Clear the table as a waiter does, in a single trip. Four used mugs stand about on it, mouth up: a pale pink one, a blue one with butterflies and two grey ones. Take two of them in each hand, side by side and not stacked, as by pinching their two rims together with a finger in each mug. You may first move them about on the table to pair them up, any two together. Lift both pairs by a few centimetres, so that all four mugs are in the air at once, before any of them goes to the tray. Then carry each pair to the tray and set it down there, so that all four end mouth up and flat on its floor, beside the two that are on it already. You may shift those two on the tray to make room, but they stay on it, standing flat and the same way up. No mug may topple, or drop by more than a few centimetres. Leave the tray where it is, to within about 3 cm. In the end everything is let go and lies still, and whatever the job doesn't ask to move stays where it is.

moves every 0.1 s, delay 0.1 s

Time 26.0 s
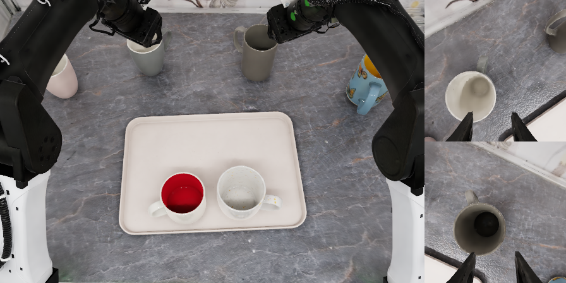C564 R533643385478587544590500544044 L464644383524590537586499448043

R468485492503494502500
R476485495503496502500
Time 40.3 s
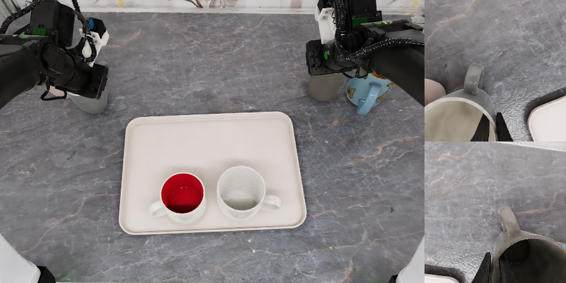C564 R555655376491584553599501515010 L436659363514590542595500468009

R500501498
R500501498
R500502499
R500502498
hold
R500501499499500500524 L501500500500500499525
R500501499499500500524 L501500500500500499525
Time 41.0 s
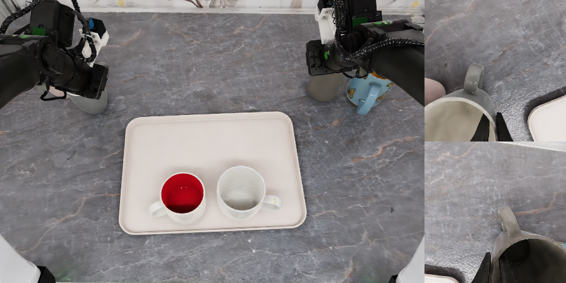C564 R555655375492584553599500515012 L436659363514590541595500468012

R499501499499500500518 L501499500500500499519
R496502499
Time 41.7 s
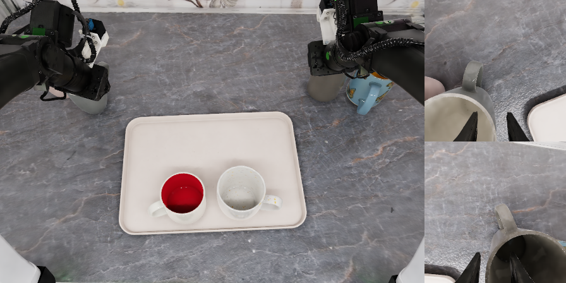C564 R556655375494585552599498514033 L436659362514590540595499469033

R501452485 L495450486
R509448487498503501505 L488445490500503500500
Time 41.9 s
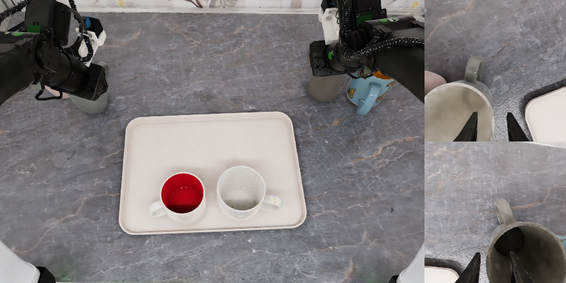C564 R556652372494585552599499514033 L435654360514590540595499469033

R517453488495507501505 L482448492497505501500
R526474491489512500508 L474470500492510502510
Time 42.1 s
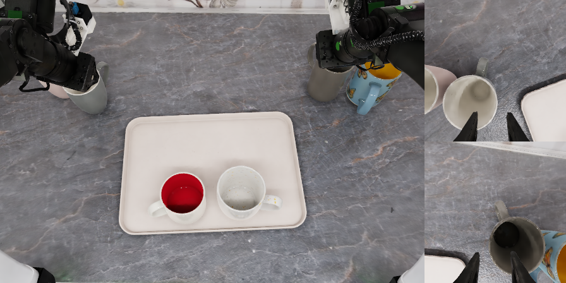C564 R557642371494584553599499514036 L433643359514589543595500469033

R534494490483516500506 L470490503488514503510
R535508492480517500508 L471509507485516503510
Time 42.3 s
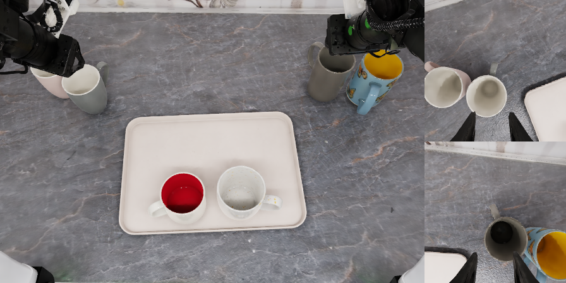C564 R561634371496585552600500509041 L428634361513589544595502467040

R533520494478517500505 L475520506484517503505
R522526492480512500500 L487517501487514501500
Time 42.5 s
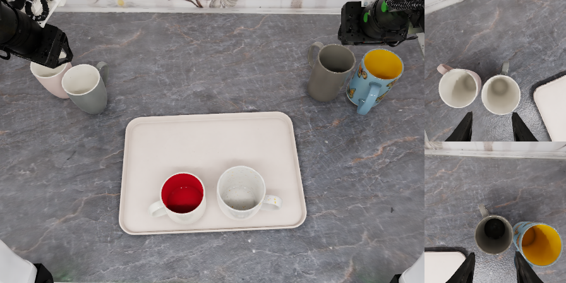C564 R566631371499588548600501501046 L422635364513592538593502463046

R518525491482510500500 L491512500490513500500
R516520492485510500500 L492509502492512500500
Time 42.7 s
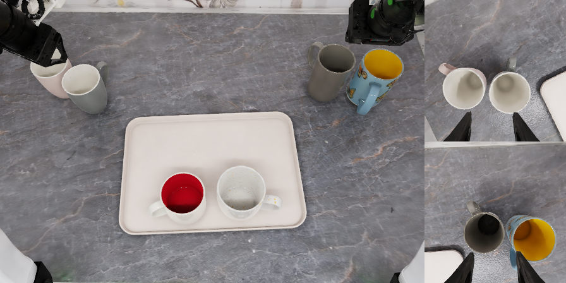C564 R570634371501592540600501495047 L419636365513594532590502457047

R512516496489508500500 L493509504494510500500
R512519498491507500505 L494515504494508500505
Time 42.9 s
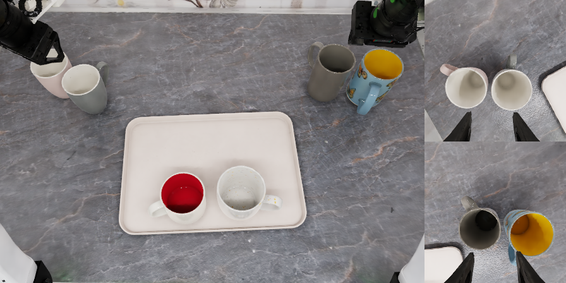C564 R571634370502593536600501492047 L418636365514594531589502454047

R510522498491506500505 L496518502493507499505
R507521501493505500500 L498516504495506499500
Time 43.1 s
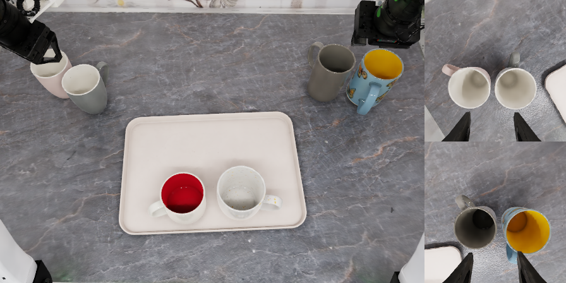C564 R573635369503594533599501489050 L416637366514595528587502451050

R506521503494504500500 L499516504496504499500
R504521503495503500500 L501517503497503498500
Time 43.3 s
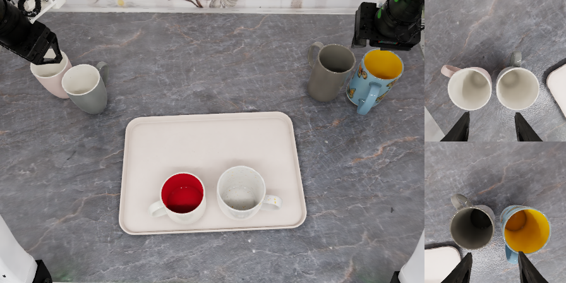C564 R574636369503595531599501487051 L416638366514595526586501450051

R503520504496503500500 L502518504497503498500
R503522504496503500500 L502520504497503498500
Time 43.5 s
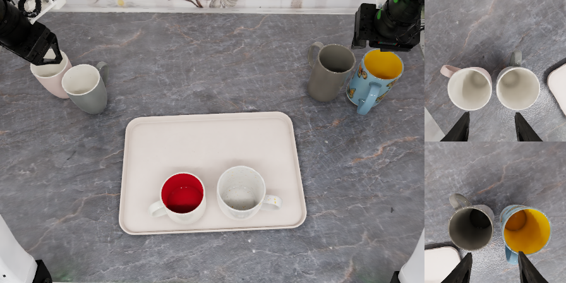C564 R574637369503595530599501487051 L415638366514595526586502449051

R503524505496502500500 L502523504497503498500
R503526505496502500500 L503525504497503498500
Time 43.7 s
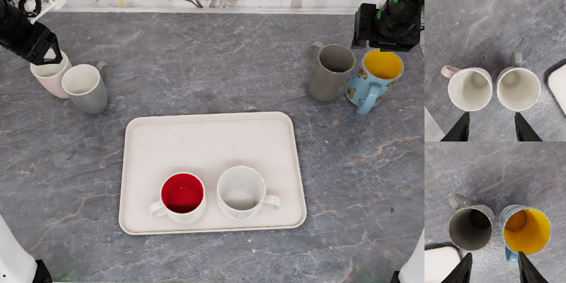C564 R574637369503595531599501486051 L415638366514595527586502449051

R503526504496502500500 L502523504497502498500
R502525503496502500500 L502518505497502498500
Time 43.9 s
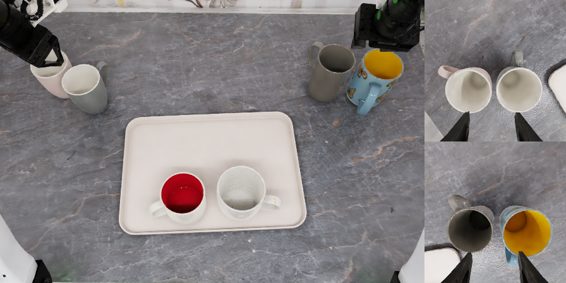C564 R575638369503595531599501486051 L415640366514596526586501449051

R502522503496502500500 L502516504498502498500
R502520504496502500500 L502515504497502498500
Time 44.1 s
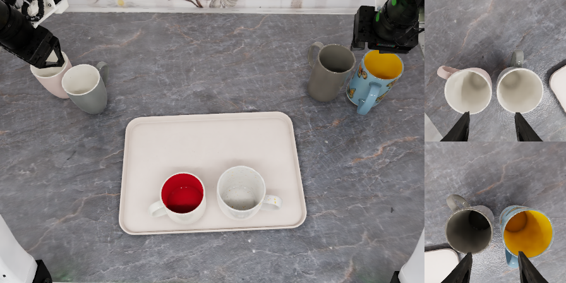C564 R575639369503595530599501486051 L415641366514596526586501449051

R502519503496502500500 L502515504497502498500
R502519503496502500500 L503515503497502498500
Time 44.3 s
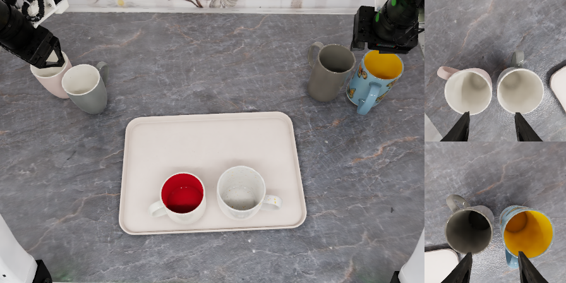C564 R575639370503595530599501486051 L415641367514596526586501449051

R502515503497502500500 L502512503498502498500
R502509502 L502505502
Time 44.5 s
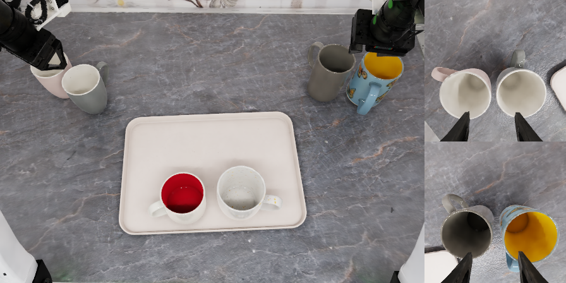C564 R575642370504596528599501485051 L416644367515596523585499448051

R501502501 L501500502
hold
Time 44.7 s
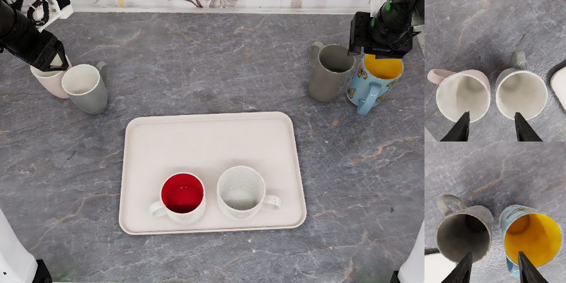C564 R575644370504596527599501484051 L416645367516596523585499447051

hold
hold
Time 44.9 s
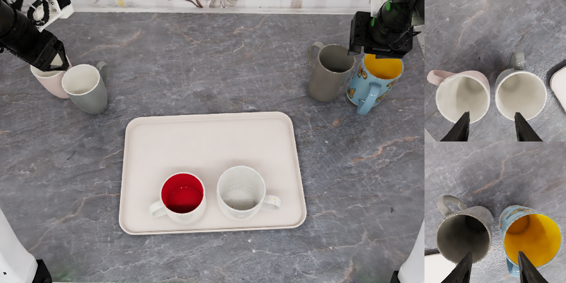C564 R575644370504596527599501484051 L416645367516596523585498447051

hold
R501506502 L500508502500498501500
R502513505500502499500 L501516504500496501500
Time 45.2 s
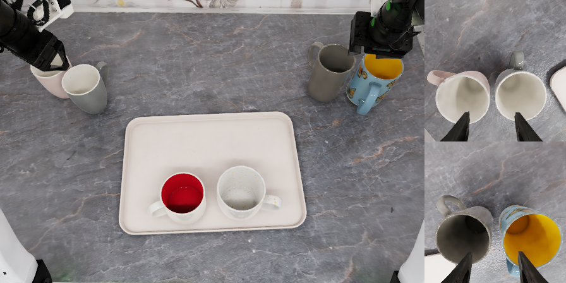C564 R575644370504596527599501484051 L416645367516596523585498447051

R502519506 L502523504500495500500
R502523506499503500500 L503527503499495500500
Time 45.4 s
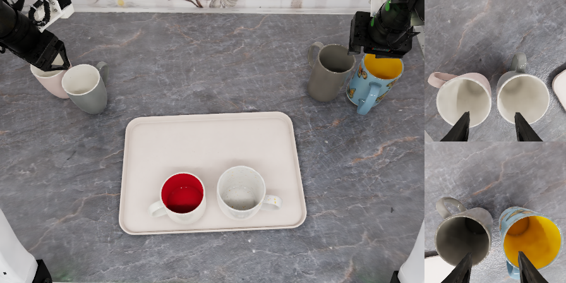C564 R575645371504596528599500483051 L416646368516596524585499448051

R502518504 L502519503499496501500
R501515504 L502515504
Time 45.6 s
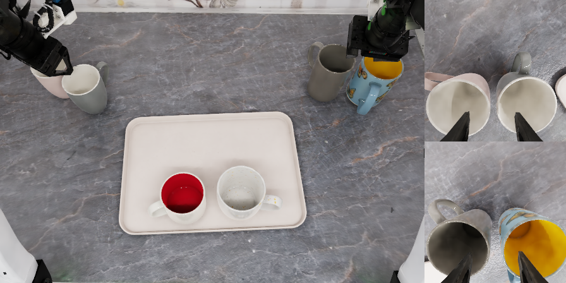C564 R576648372505596527598500482051 L416650368517596524586498449051

R501512504 L502515504
R500510503 L502514501
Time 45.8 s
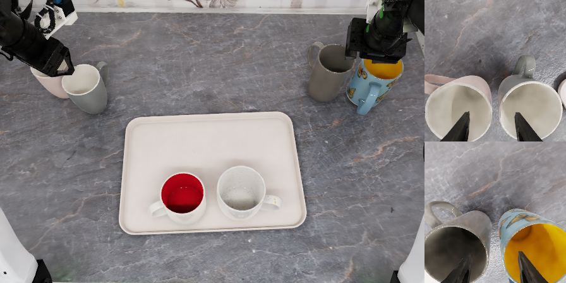C564 R576650372505596527598500481051 L416651369516595525587498450051

R501512503 L503516500
R501512502 L503515499
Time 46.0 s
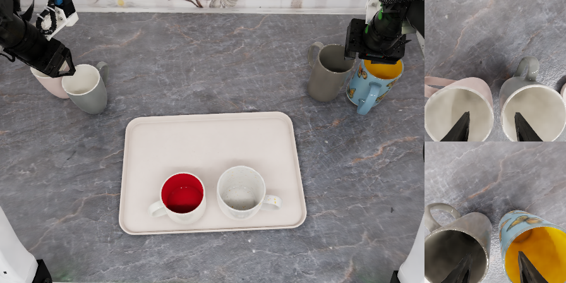C564 R576651373505596527598500481051 L416653370516595525587498450051

R501513502 L504515499
R500513501 L504515499
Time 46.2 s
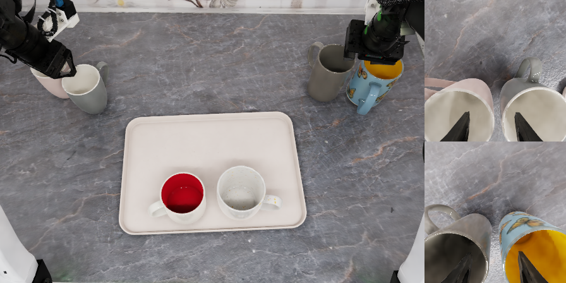C564 R576652373505596528598500481051 L416654370516595525587498450051

R500513502 L504516499
R500513501 L504516499
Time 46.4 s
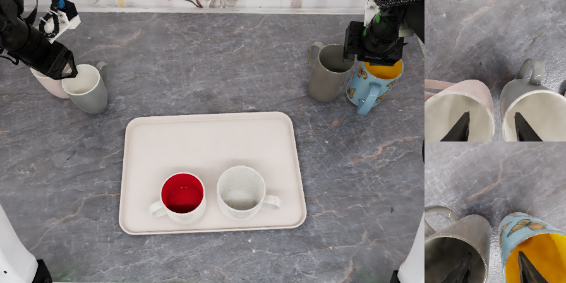C564 R576653374505596527598500481051 L416656371516595525587498450051

R500510501 L504513498
R500508500 L503510498
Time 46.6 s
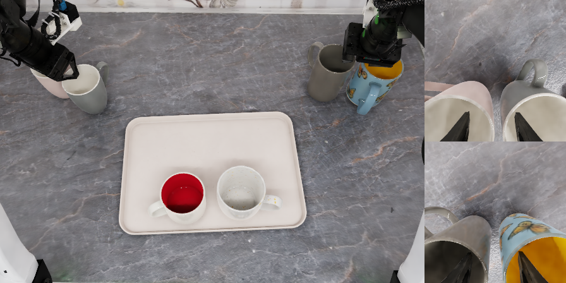C564 R576655374505596528598500481051 L416657371516595525587498450051

R500506500 L503507497
R500505499 L503506497
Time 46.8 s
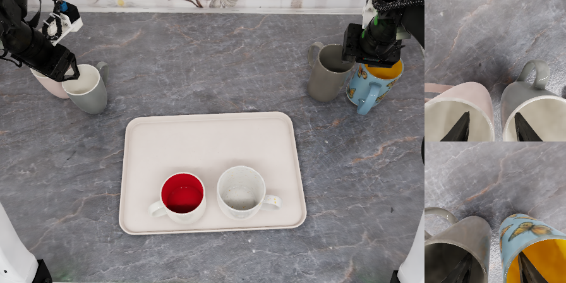C564 R576655374505596528598500481051 L416658371516595525587498450051

R500505499 L503507496
R500505499 L503507496
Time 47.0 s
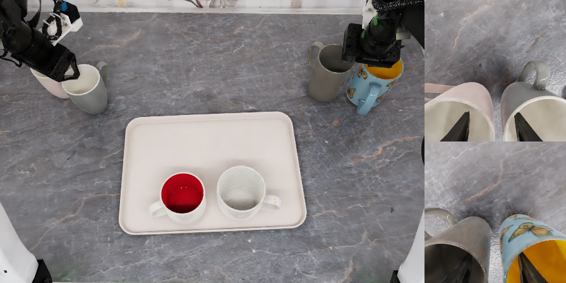C564 R576655374505596528598500481051 L416658371516595526587498451051

R500504499 L503506497
R500502499 L501503498
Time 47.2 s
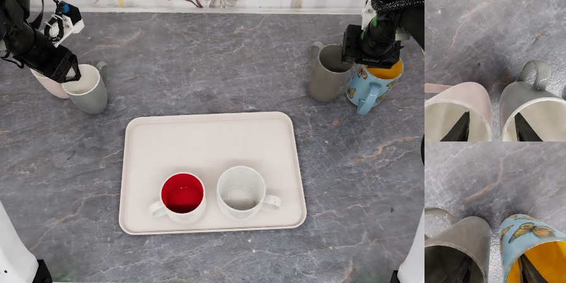C564 R576656374505596527598500481051 L417659371515596525587499451051

hold
hold
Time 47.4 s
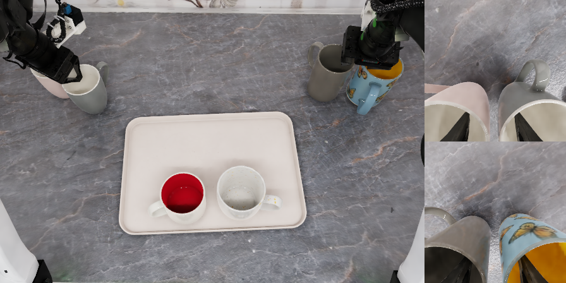C564 R576657374505596527598500481051 L417659370515596524587499451051

hold
hold
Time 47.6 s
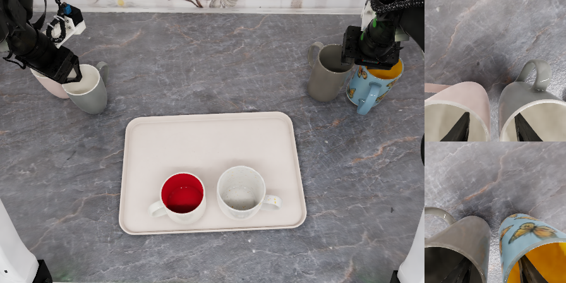C564 R576657374505596527598500481051 L417659370514596524587499451051

R499499500500499500460 L500500499500500500460
R499499500500499500460 L500500499500500500460
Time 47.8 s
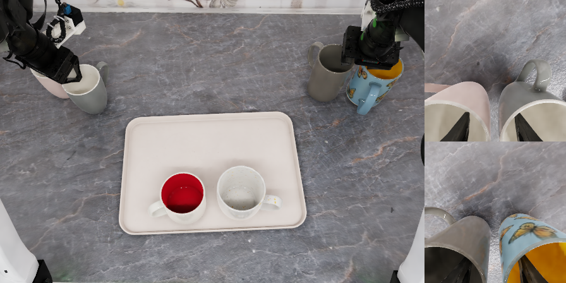C564 R576657374505596527598500481051 L417659370514596524587499451051

R500499500500500500468 L500500500500500500468
R500499500500500500484 L500500500500501500485
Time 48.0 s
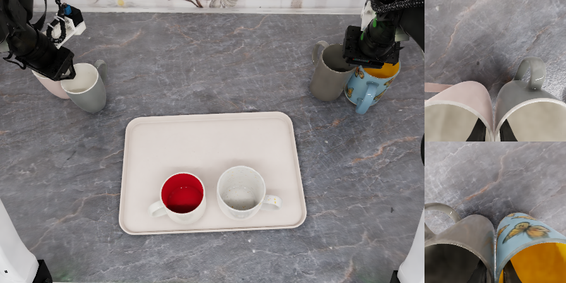C564 R576657374505596527598500481016 L417659370514596524587499451015

R500499500500500500485 L500500500500501500486
R500499500500500499485 L500500500500500500486
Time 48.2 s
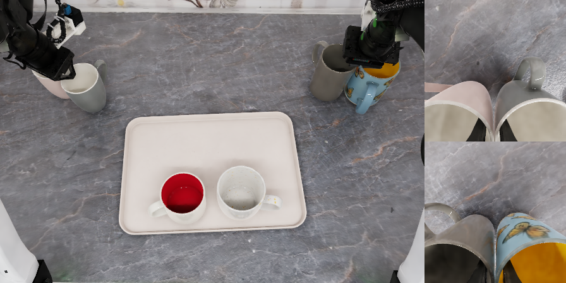C564 R576657374505596527598500481016 L417659370514596524587499451015

R500492498 L499493498
R499485497 L499486497
R499475494 L498476495
R499465492 L497466493
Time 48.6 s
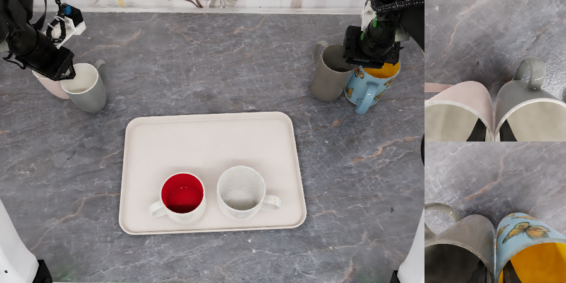C564 R576656373505596526598500481016 L417659370514596524587499451015

R499460493 L498461493
R499456498505500500490 L497458497504501499490
